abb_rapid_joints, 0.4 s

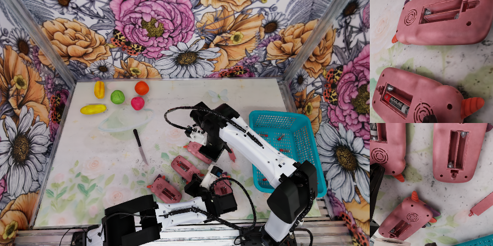R joints 35 109 98 -84 0 -20, 276 -112 141, -7 -5 -100, 81 -58 -3, 0. L joints -76 123 77 -39 -54 -37, 221 -49 35, 80 13 -59, -31 -75 -58, 0. Camera 31 6 843, 48 -2 -88, -3 -100 1
T_ROB_R: MoveAbsJ [35.2,109.2,98.1,-84.2,0.1,-19.6], vmax, fine, tool0;
T_ROB_R: g_MoveTo 0.0;
T_ROB_L: MoveAbsJ [-76.2,122.8,77.3,-39.2,-53.7,-37.3], vmax, fine, tool0;
T_ROB_L: g_MoveTo 0.0;

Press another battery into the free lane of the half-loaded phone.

T_ROB_R: MoveAbsJ [24.6,101.1,90.4,-84.4,2.7,-38.5], vmax, fine, tool0;
T_ROB_L: MoveAbsJ [-75.9,124.5,77.2,-39.1,-51.5,-37.1], vmax, fine, tool0;
